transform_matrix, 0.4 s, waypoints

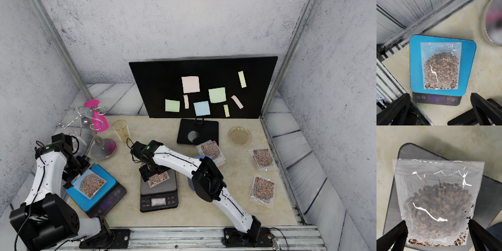R 268 108 75, 13 7 -99, 49 -87 1, 86. L 220 432 155, 10 17 -98, 86 -50 0, 87. Camera -132 -55 882, 66 0 -75, -1 -100 -1
right matrix: 0.860 0.494 0.127 0.268 0.489 -0.870 0.066 0.108 0.143 0.006 -0.990 0.075; gripper: 0.086
left matrix: 0.493 0.864 0.096 0.220 0.847 -0.503 0.171 0.432 0.196 -0.003 -0.981 0.155; gripper: 0.087

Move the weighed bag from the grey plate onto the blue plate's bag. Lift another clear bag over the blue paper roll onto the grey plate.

right matrix: 0.937 0.308 0.164 0.264 0.300 -0.951 0.071 0.062 0.178 -0.018 -0.984 0.186; gripper: 0.087
